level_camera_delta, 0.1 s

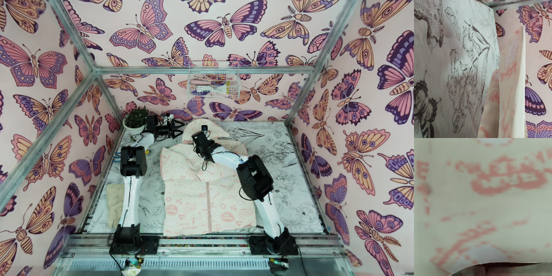R -14 816 604, -3 64 77, 100 -1 6, 10. L -157 811 713, 95 17 26, 21 -96 -16, 92. Camera 909, 0 79 62, 100 0 0

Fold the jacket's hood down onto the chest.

R500499500500501501490 L500500500500500500501
